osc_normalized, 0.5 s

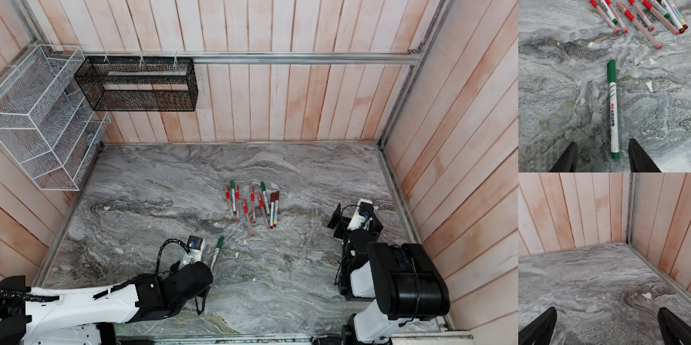R 347 -357 115, 95 -27 -13, -28 -96 -6, 95. L 205 95 62, 70 -18 -69, -25 -97 0, 47. Camera -129 -61 878, 64 -1 -77, -2 -100 0

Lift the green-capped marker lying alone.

[0.000, 0.000, 0.000, 0.000, 0.000, 0.000, -1.00, -0.054, -0.074, -0.012, 0.006, 0.042, -0.030, 0.03]
